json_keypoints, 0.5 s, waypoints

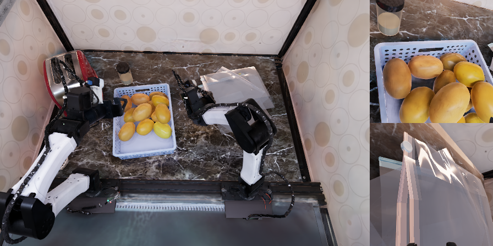R 411 -156 88, 81 -37 -46, 11 -67 74, 23. L 291 226 201, 75 -32 -58, -14 -93 33, 95. Camera -180 -44 940, 46 -1 -89, 1 -100 2
{"right": {"points": [314.2, -112.0, 143.4, 408.9, -141.5, 72.4, 413.8, -170.5, 104.4]}, "left": {"points": [200.9, 263.6, 270.4, 283.3, 171.8, 220.2, 298.9, 279.5, 181.7]}}

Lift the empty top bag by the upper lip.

{"right": {"points": [319.5, -91.1, 137.3, 411.1, -130.3, 66.9, 417.9, -154.2, 102.5]}}
